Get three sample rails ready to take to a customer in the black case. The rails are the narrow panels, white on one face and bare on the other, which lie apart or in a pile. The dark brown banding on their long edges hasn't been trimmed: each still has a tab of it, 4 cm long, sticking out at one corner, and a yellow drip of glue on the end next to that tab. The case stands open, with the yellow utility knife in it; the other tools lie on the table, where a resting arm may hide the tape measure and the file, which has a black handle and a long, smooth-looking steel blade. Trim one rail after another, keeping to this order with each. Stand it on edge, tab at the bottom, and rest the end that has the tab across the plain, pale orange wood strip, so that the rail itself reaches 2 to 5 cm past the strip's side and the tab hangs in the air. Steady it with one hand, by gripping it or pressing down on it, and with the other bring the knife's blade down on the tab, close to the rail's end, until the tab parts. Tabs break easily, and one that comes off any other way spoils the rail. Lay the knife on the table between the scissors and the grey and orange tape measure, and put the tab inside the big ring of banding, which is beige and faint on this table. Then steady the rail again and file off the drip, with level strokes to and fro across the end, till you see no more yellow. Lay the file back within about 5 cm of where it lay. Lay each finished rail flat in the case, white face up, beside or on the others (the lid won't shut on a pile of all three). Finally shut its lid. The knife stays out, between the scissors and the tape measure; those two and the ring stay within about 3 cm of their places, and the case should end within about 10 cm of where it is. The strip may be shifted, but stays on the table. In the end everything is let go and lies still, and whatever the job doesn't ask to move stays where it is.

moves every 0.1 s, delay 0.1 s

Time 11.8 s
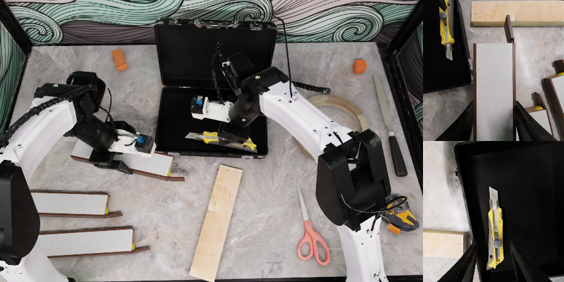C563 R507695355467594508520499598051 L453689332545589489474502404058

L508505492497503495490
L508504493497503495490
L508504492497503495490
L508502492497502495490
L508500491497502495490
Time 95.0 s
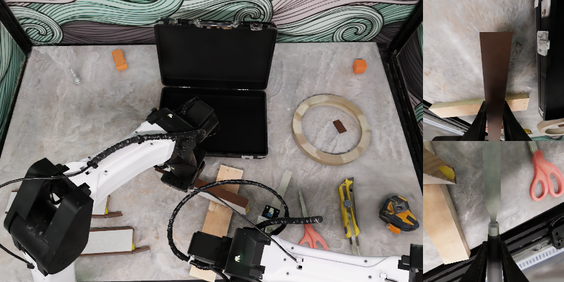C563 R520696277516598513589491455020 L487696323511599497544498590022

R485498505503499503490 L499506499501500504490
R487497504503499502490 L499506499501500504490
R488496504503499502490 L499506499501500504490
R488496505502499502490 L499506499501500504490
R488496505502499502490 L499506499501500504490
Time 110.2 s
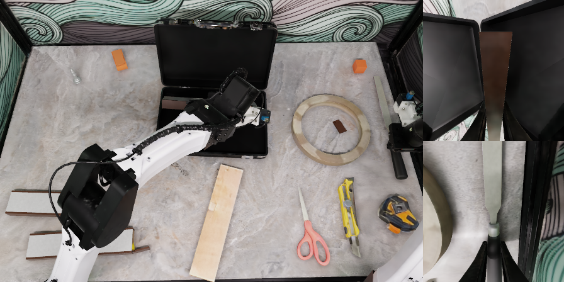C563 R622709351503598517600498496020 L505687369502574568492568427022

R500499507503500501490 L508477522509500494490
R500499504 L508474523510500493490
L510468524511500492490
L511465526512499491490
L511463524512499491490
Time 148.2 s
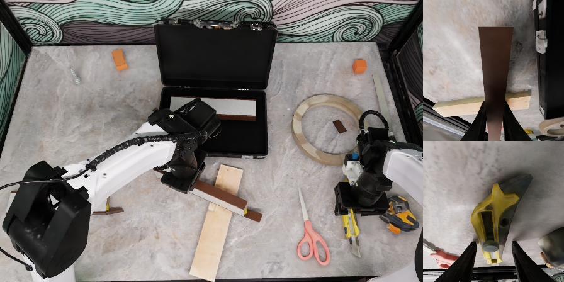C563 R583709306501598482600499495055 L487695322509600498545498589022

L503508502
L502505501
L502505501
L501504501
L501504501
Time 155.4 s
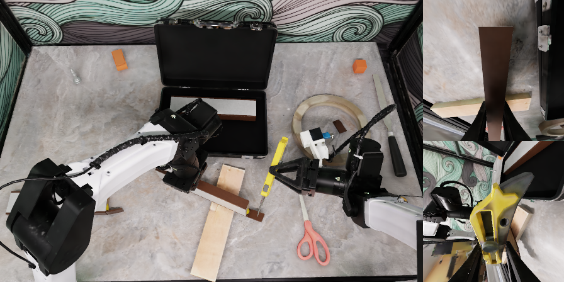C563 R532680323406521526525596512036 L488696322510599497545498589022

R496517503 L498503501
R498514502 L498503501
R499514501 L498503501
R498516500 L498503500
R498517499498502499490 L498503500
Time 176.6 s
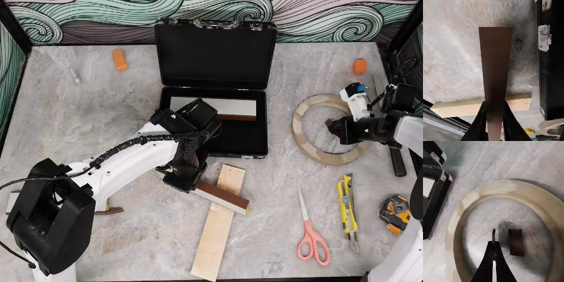C563 R581706364457578546590531531003 L488696322510599497545498589022

R497499499 L498503501
R498498500 L498503501
L498503500
L498503500
R501498502 L498503501
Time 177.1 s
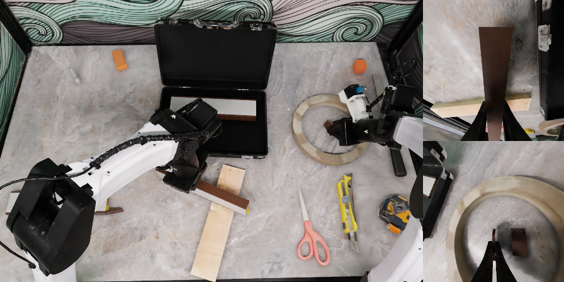C563 R580706363456578544589533531003 L488696322510599497545498589022

R501498502 L498503500
R501498503 L498503500
R501498503 L498503500
R501498502 L498503500
L498503501
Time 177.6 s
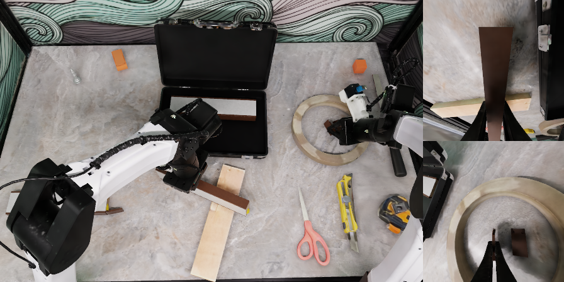C563 R580706363456578545589533531003 L488696322510599497545498589022

L498503500
L498503500
R500501500500500500531 L498503500
R500500500500500500531 L498503500
R501480499500500500521 L498503500
R503459499 L498503500
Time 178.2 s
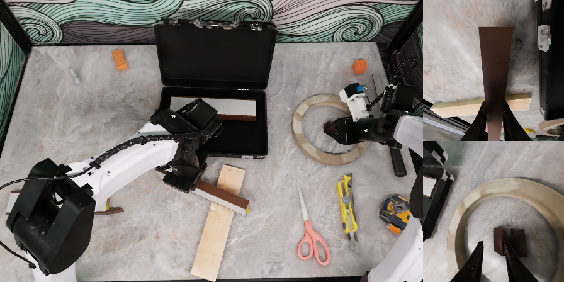C563 R580706363456578544589533531033 L488696322510599497545498589022

R510450498498502497511 L498503500
R517446496498504494510 L498503500
R529461490494507489505 L498503500
R537480483489510486500 L498503500
R543493480485511484500 L498503500
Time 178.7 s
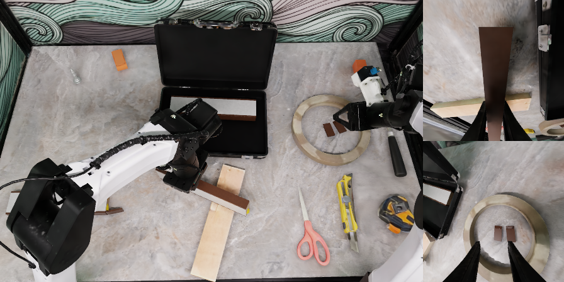C563 R586690364462582544592529525043 L488696322510599497545498589022

R546496479484512483500 L498503500
R548495481485512482500 L498503500
R548498480484512482500 L498503501
R548503479483512482500 L498503500
R547506479483512483500 L498503500
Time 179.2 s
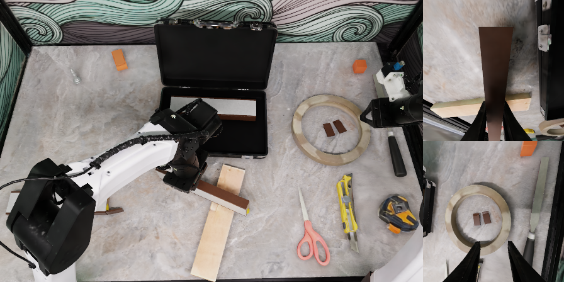C563 R602686360484592535599513509043 L488696322510599497545498589022

R535507481486509487500 L498503500
R531509483489507490500 L498503500
R528510485491506491500 L498503500
R528510487492505492500 L498503500
R526511490494504493500 L498503500
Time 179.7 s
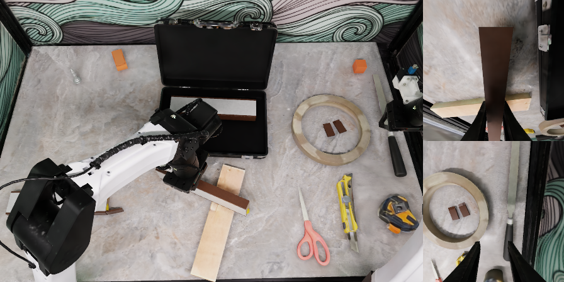C563 R613689356497597524600503499043 L488696322510599497545498589022

R521510492496502495500 L498503500
R517509494497501496500 L498503500
R515509495498500496500 L498503500
R514509496498500496500 L498503500
R513509496498500496500 L498503500
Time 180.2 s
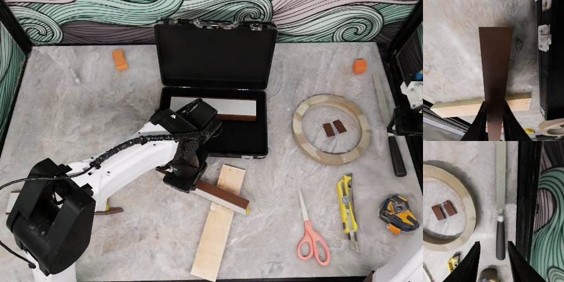C563 R618692354499597522600502496043 L488696322510599497545498589022

R513510495498500496500 L498503500
R511510495498499497500 L498503500
R509509495498499497500 L498503500
R507509494497499497500 L498503500
R505508494497499498500 L498503500
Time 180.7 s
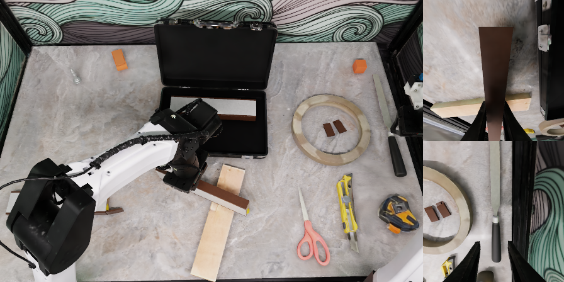C563 R621693355500597523600501496043 L488696322510599497545498589022

R504508494497500498500 L498503500
R504507494497500498500 L498503500
R504507494497500498500 L498503500
R504507494497500498500 L498503500
R503506495 L498503500
R502503497 L498503500
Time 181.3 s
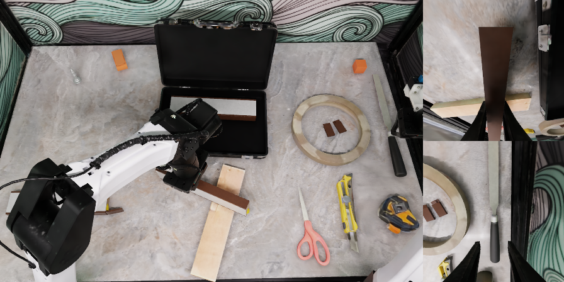C563 R621695353502598521600499496043 L488696322510599497545498589022

L498503500
L498503501
L498503500
L498503500
R499510500 L498503500
R499519500 L498503500
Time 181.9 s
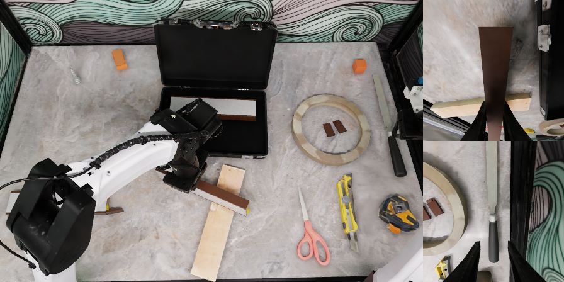C563 R622695353503598520600498496043 L488696322510599497545498589022

R499521500 L498503500
R500519502 L498503500
R501515504 L498503501
R501513504 L498503500
R501511504 L498503500
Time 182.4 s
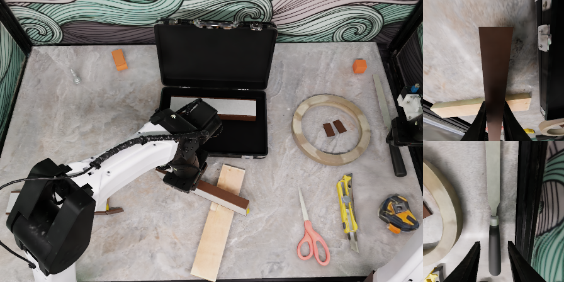C563 R621703352502598519600499496043 L488696322510599497545498589022

R501510504 L498503500
R500509503 L498503500
R500509502 L498503500
R500509502 L498503500
R500508502 L498503501
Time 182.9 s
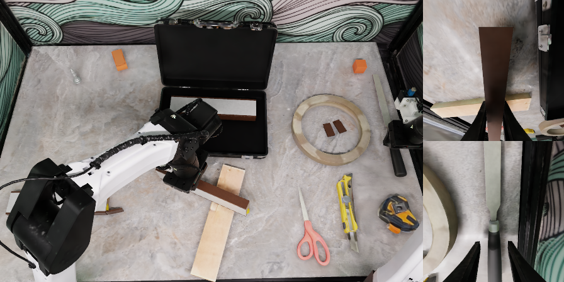C563 R621707352502598520600498496043 L488696322510599497545498589022

R500505502 L498503500
R499502501 L498503500
L498503500
L498503500
L498503500
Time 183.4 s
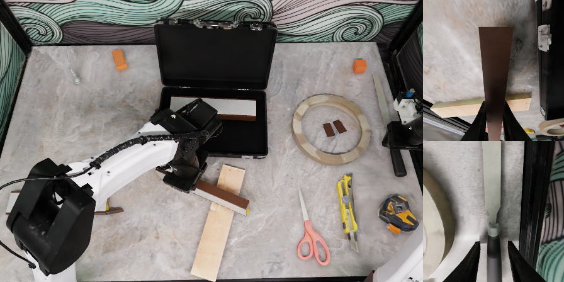C563 R622708353503598520600498496043 L488696322510599497545498589022

L498503500
L498503500
L498503501
R499501500500500500460 L498503500
R500500500500500500460 L498503500
R499477500500500500479 L498503500
R499453499500500500480 L498503500
R495440496500501500480 L498503500
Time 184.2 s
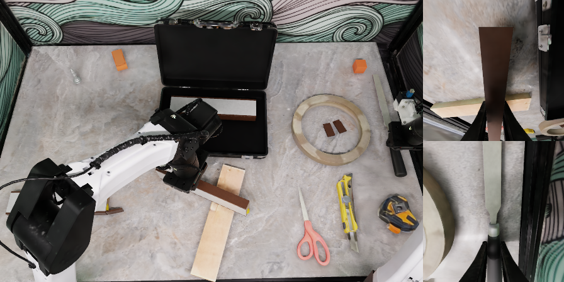C563 R621708352502598519600499496020 L488696322510599497545498589022

R492431494502502499480 L498503500
R484437488504503498490 L498503500
R477447483504504498490 L498503500
R469464478503504498490 L498503500
R464479474502505499490 L498503500
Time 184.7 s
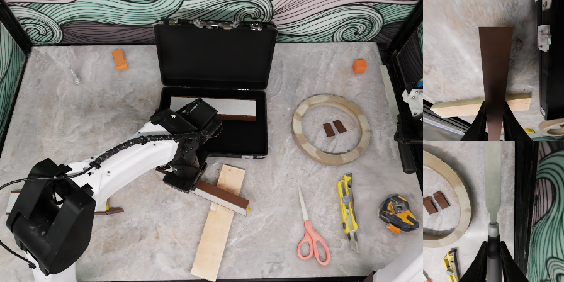C563 R616691347503598519600498494020 L488696322510599497545498589022

R464486472502506499490 L498503500
R467485475503506498490 L498503500
R469482480506507497490 L498503500
R470481483507507496490 L498503500
R470482482507508497490 L498503500
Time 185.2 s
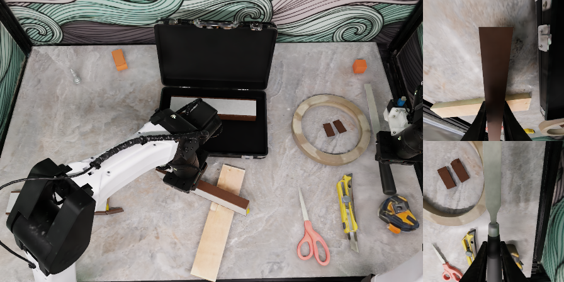C563 R601691334503599514599499490020 L488696322510599497545498589022

R470484482506508497490 L498503500
R470485481506508497490 L498503500
R470487480506508497490 L498503500
R470487479506508498490 L498503501
R470488479505509498490 L498503500
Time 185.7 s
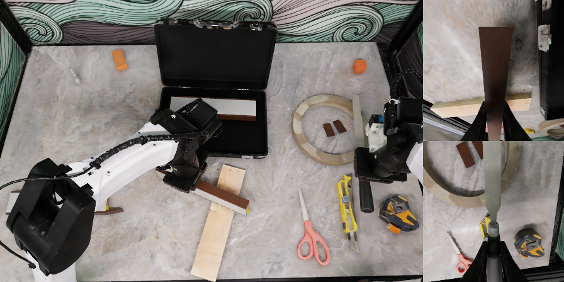C563 R587690323505599515599497485020 L488696322510599497545498589022

R470488478505509498490 L498503500
R470489476504510498490 L498503500
R470490474503510498490 L498503500
R471491474503511499490 L498503500
R471492473503511499490 L498503500
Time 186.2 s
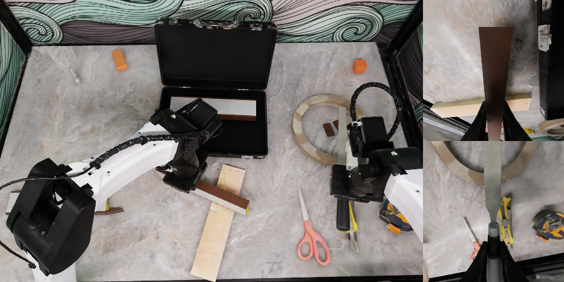C563 R572689313507598516598497480020 L488696322510599497545498589022

R472492472503511498490 L498503500
R472492472503511498490 L498503500
R473492473503512498490 L498503500
R474493473503513498490 L498503500
R475493472503513498490 L498503500
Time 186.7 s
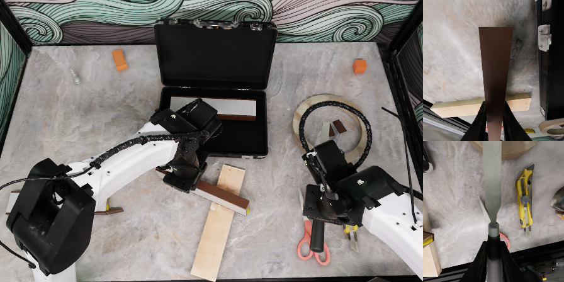C563 R556689301508598516597496475020 L488696322510599497545498589022

R475493472503513498490 L498503500
R475493472504513499490 L498503500
R475492473504513499490 L498503500
R474492475504514499490 L498503500
R473492477504514498490 L498503500
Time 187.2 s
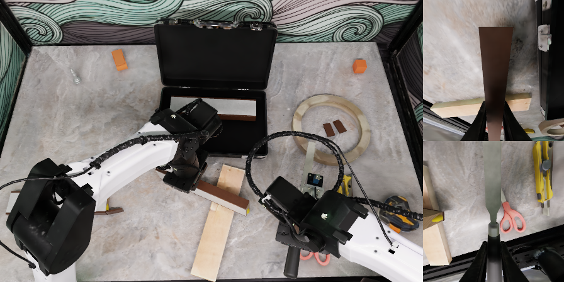C563 R542689288510599514595495469020 L488696322510599497545498589022

R471490478504513499490 L498503500
R470489480505513500490 L498503500
R471490480505513500490 L498503500
R471495485504511500490 L498503500
R471499489504510500490 L498503500
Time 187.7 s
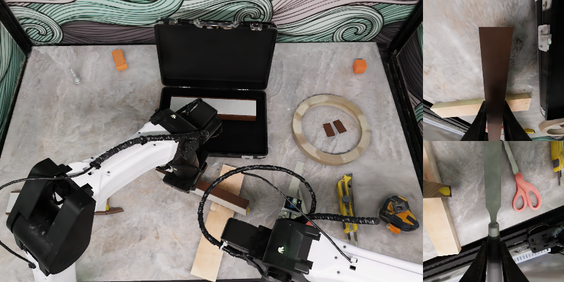C563 R530690278513598514592493462020 L488696322510599497545498589022

R473505498504508500490 L498503500
R473507503504506502490 L498503500
R476506506504505503490 L498503500
R478504507504503503490 L498503500
R480501507503502503490 L498503500
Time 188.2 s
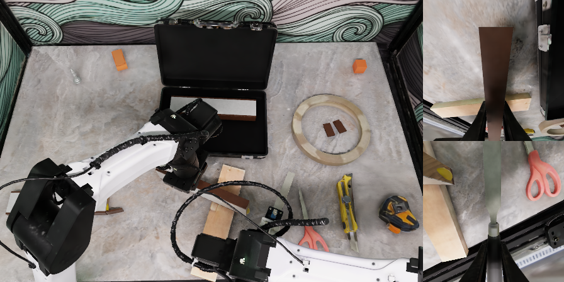C563 R521696277516598513589491455020 L488696322510599497545498589022

R483500507503501503490 L498503500
R486498506503500503490 L498503501
R488497506503500502490 L498503500
R489497506503500502490 L498503500
R489497506503500501490 L498503500
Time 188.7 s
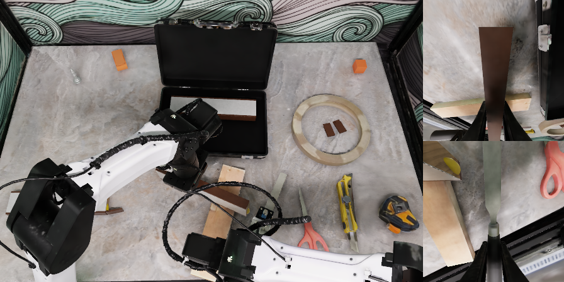C563 R517699278515598513589493455020 L488696322510599497545498589022

R489497506503500501490 L498503500
R491495505503500501490 L498503500
R493493504503500502490 L498503500
R495491504503500501490 L498503500
R496491504 L498503500
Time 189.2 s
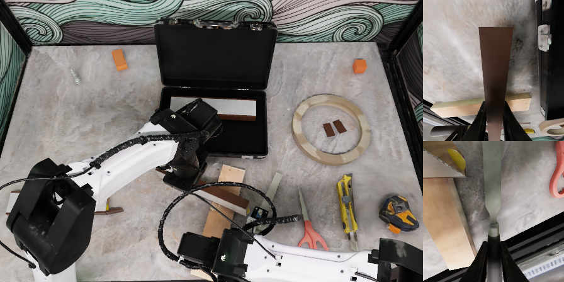C563 R515701278515598513589493455020 L488696322510599497545498589022

R496491503 L498503500
R497491503 L498503500
R499492503 L498503500
R502495502 L498503500
R503496501 L498503500
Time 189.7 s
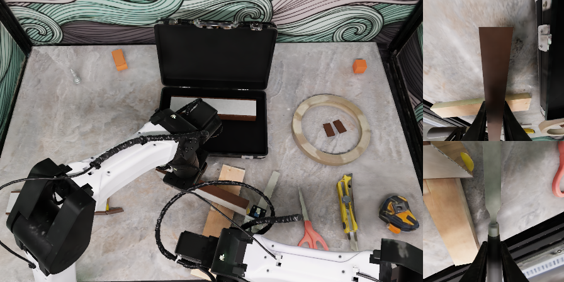C563 R513700279513598514589495454020 L488696322510599497545498589022

R502497501 L498503500
R500498501 L498503500
L498503500
L498503500
L498503500
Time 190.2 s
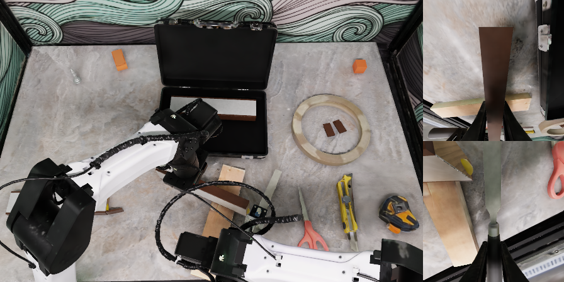C563 R514699279515598516589494454020 L488696322510599497545498589022

R493501504 L498503500
R486503508 L498503500
R482505511 L498503500
R482509511 L498503500
R485509502 L498503500
R481507495 L498503500
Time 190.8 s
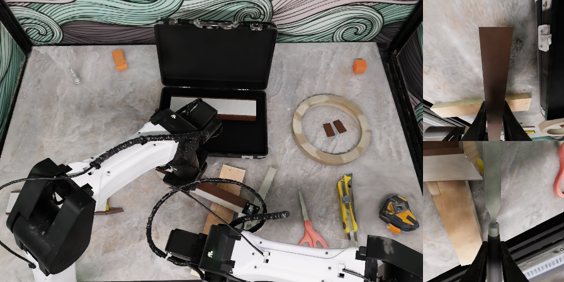C563 R510700281518597515588491453020 L488696322510599497545498589022

R478505488500499504490 L498503500
R476505483500498505490 L498503500
R475504482500498505490 L498503500
R475505484499499505490 L498503500
R481505496499499505490 L498503500
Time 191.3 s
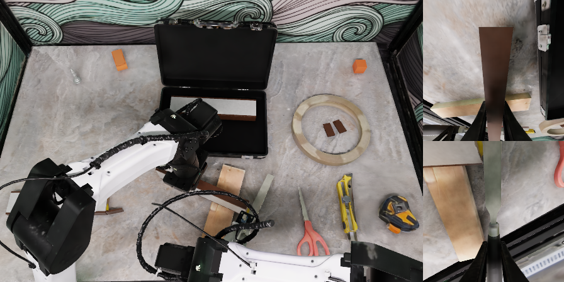C563 R508700276519597516588491453020 L488696322510599497546498589022

R487505506499498505490 L498503500
R492505514499498505490 L498503500
R494505519499497505490 L498503500
R497505523499496505490 L498503500
R498505522499495505490 L498503500
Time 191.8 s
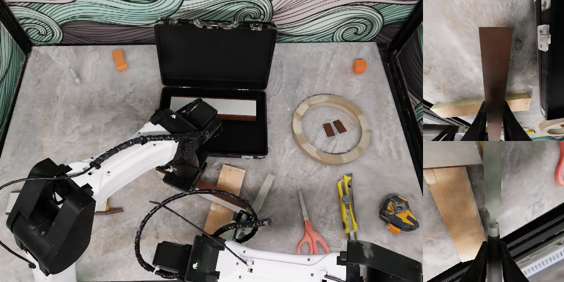C563 R508700278519597515587491451020 L488696322510599497546498589022

R493505510500495505490 L498503500
R488504499500495505490 L498503500
R484503489500495505490 L498503500
R481503483500496506490 L498503500
R479503481500497506490 L498503500
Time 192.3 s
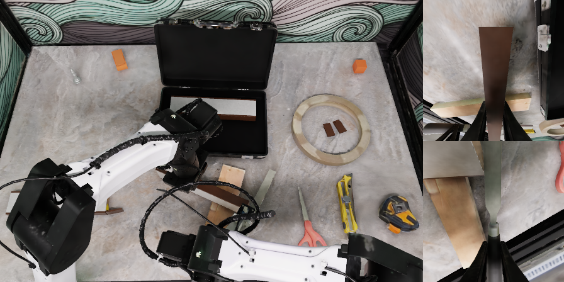C563 R508700280519597515587490452020 L488696323510599497546498589022

R478503482500498506490 L498503500
R483503493499499505490 L498503500
R489504504499499505490 L498503500
R494505513499498504490 L498503500
R497505518499498504490 L498503500
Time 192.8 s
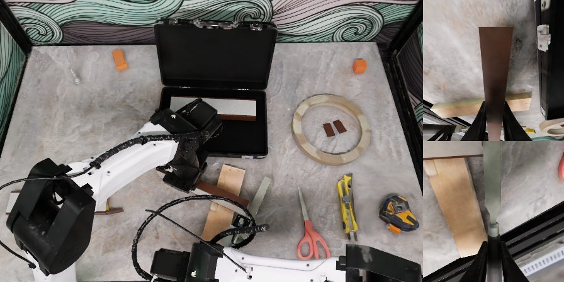C563 R506700275518597516588492453020 L488696323510599497546498589022

R500505522499497504490 L498503500
R501505523499496504490 L498503500
R496505512500495504490 L498503500
R491503502500495505490 L498503500
R486503492501496505490 L498503500
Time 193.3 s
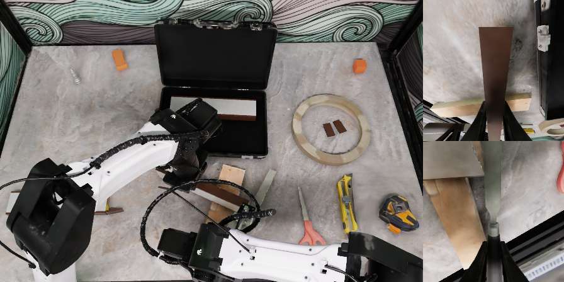C563 R509701281519597514587490451020 L488696323510599497545498589022

R482503486501496505490 L498503500
R480503481501496505490 L498503500
R479503481500497505490 L498503500
R484503493500499505490 L498503500
R488503503499499505490 L498503499
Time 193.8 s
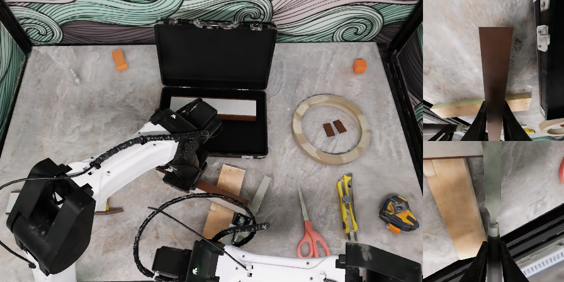C563 R506700275518597516588492453020 L488696323510599497546498589022

R494504512499499504490 L498503500
R497505518499498504490 L498503500
R499505523499498504490 L498503500
R501505524500497504490 L498503500
R497504514500496504490 L498503499
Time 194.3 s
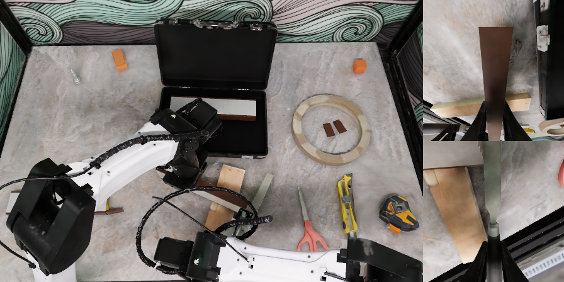C563 R507700279518597515587491451020 L488696323510599497546498589022

R492503504501495504490 L498503499
R487502493501495505490 L498503499
R484502488501496505490 L498503499
R481502482501496505490 L498503499
R479502480500498505490 L498503499
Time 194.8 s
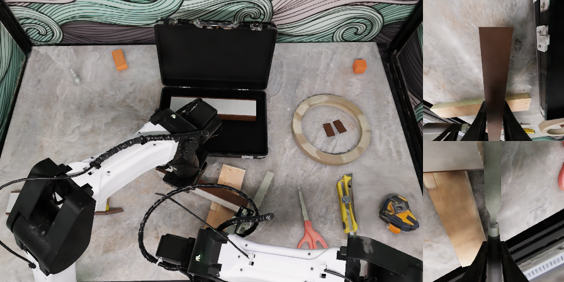C563 R508701278518597515588491453020 L488696323510599497546498589022

R490498487500499505490 L498503499
R502494493500499504490 L498503499
R515491498499499504490 L498503499
R523489499499499503490 L498503499
R527491500 L498503499
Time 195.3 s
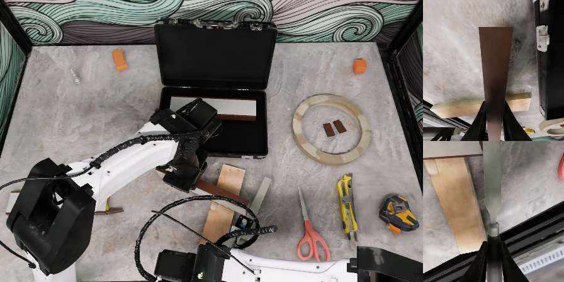C563 R507698274514598517589495454020 L488696323510599497546498589022

R520497501 L498503499
R520500501498499498490 L498503499
R519500501498499497490 L498503499
R520499501 L498503499
R518499501 L498503499
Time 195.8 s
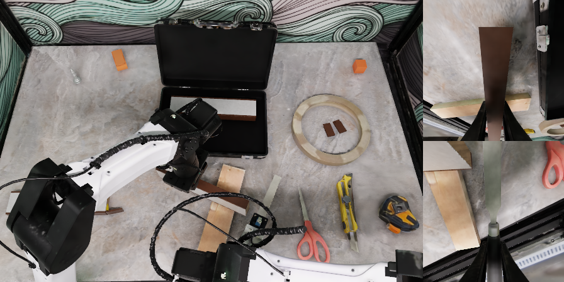C563 R513694274512598517589497454020 L488696323510599497546498589022

R518500501 L498503499
R518501500 L498503499
R517501501 L498503499
R516501501 L498503499
R513502501 L498503499
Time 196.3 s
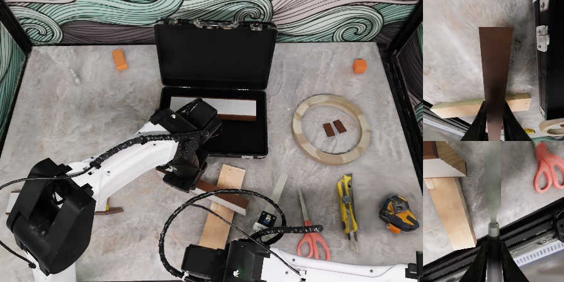C563 R517692275512598517589497454020 L488696323510599497546498589022

R511503500 L498503499
R509504500 L498503499
R509505500 L498503499
R508505500 L498503499
R508505500 L498503499
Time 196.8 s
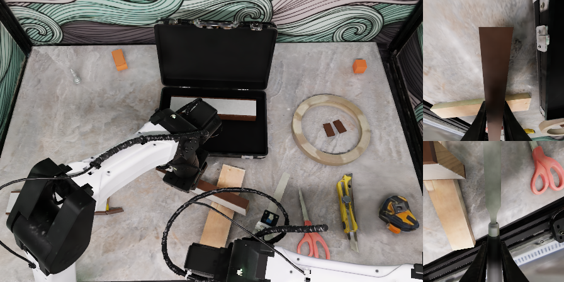C563 R518692275512598517589496455020 L488696323510599497546498589022

R506503500 L498503499
R503502499 L498503499
L498503499
L498503499
L498503499
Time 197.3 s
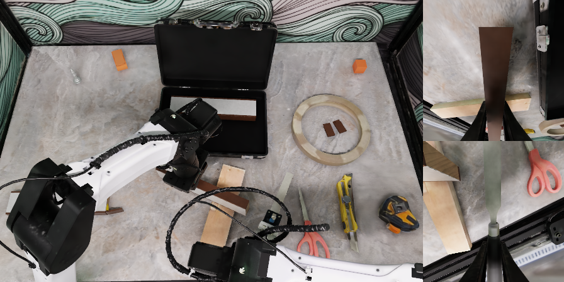C563 R520693275514598516589494455020 L488696323510599497546498589022

L498503499
R509497507 L497488500
R519494515500498501490 L495473500
R519493515 L495471500
R521492517500495501490 L493458500
R524492520500494499490 L492449500501501500490
R520495516500495499490 L492455498
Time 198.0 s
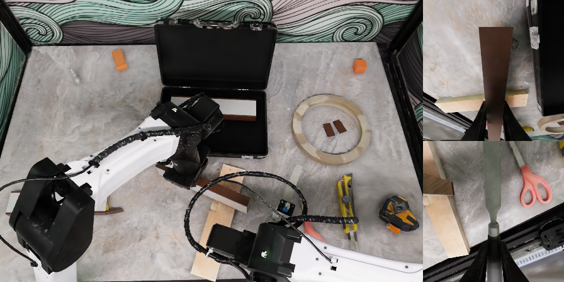C563 R528691281512598516589496455020 L489690323509599496546500589022

R522493517501494499490 L491458497502505501490
R524493519501492499490 L488461495501509502490
R530492524501492498490 L489464496503516503490
R533492528501492498490 L492469498504522502490
R532494527501490498490 L491477496504526504490
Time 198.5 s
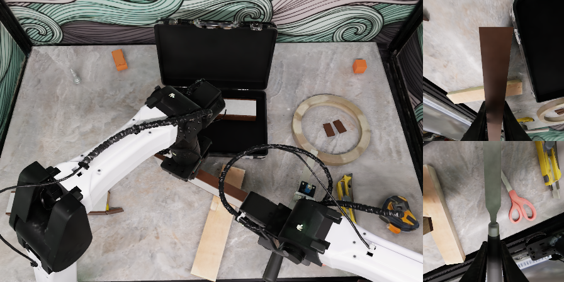C563 R539687290511598516590497457020 L489681324507600496556499583022

R532495527501489498490 L491481496505527504490
R531497528501489498490 L494483497505529504490
R529497529501489499490 L496484497505530504490
R528499530502488500490 L497483499506530503490
R526500531502488501490 L496484501506530503490
